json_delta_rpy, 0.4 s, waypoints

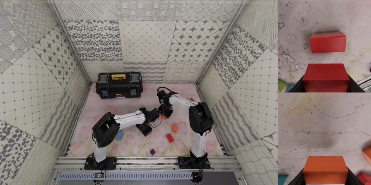R 328 -148 57, -4 -1 -100, -65 -76 3, 59. L 193 22 66, 0 1 -100, -75 -66 0, 59. Camera -117 61 903, 63 -1 -78, -1 -100 1

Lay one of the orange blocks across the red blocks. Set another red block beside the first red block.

{"right": {"position": {"x": 6.7, "y": -1.3, "z": 14.7}, "rotation": {"roll": 1.0, "pitch": -2.0, "yaw": 0.9}, "grip": 0.51}, "left": {"position": {"x": -2.2, "y": -4.3, "z": -6.2}, "rotation": {"roll": -0.6, "pitch": -0.1, "yaw": 3.9}, "grip": 0.53}}
